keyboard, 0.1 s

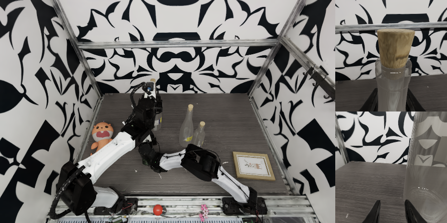R -127 777 495, -13 1 99, 99 -2 13, 33. L -70 533 542, 8 7 99, 100 1 -8, 33. Camera 887, -1 78 63, 100 1 0

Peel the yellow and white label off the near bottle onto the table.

R> s1 L> a8 r2 w11 q4 j1 x33
